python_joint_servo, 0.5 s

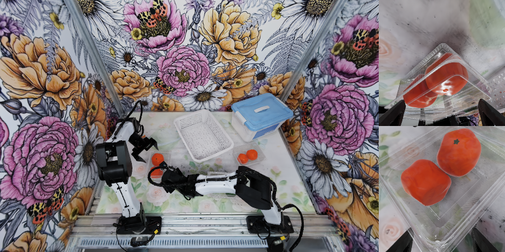R joints 73 121 78 -5 20 20, 213 184 57, 52 49 -70, 70 -72 2, 69. L joints 9 112 87 -76 23 -33, 326 287 99, -13 -41 -90, 70 -68 21, 91. Camera -120 74 891, 64 0 -77, 0 -100 0
right.servo_j([1.269, 2.114, 1.358, -0.087, 0.353, 0.357])
right.gripper.move(0.069)
left.servo_j([0.158, 1.962, 1.512, -1.333, 0.398, -0.572])
left.gripper.move(0.091)

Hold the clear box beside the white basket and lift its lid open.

right.servo_j([1.289, 2.096, 1.344, -0.123, 0.329, 0.362])
left.servo_j([0.158, 1.963, 1.524, -1.293, 0.392, -0.572])
